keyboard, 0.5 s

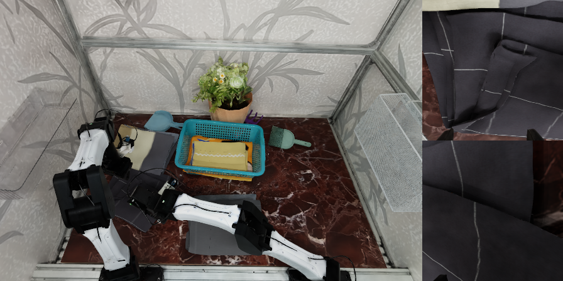R -199 860 367, -33 84 42, 80 49 -35, 71. L -323 779 452, 0 100 -1, 95 0 -31, 56. Camera 891, 2 78 62, 100 -2 0

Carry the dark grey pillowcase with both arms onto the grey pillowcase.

R> f2 x71
